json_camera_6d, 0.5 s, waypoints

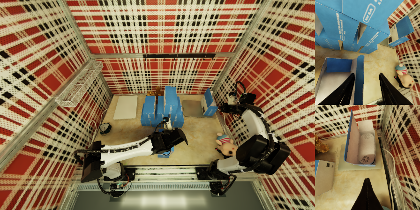R 498 20 739, -2 -6 100, 98 17 3, 0. L 104 172 634, 35 -13 93, 89 -27 -37, 54. Camera 799, -1 -63 -77
{"right": {"position": [0.498, 0.020, 0.739], "rotation": [0.174, -0.983, -0.051, 0.985, 0.172, 0.031], "gripper": 0.000}, "left": {"position": [0.104, 0.172, 0.634], "rotation": [-0.296, -0.955, -0.022, 0.890, -0.267, -0.370], "gripper": 0.054}}

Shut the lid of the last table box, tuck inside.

{"right": {"position": [0.498, 0.020, 0.740], "rotation": [0.174, -0.983, -0.049, 0.984, 0.173, 0.031], "gripper": 0.000}, "left": {"position": [0.093, 0.207, 0.677], "rotation": [-0.249, -0.968, 0.002, 0.914, -0.236, -0.330], "gripper": 0.050}}
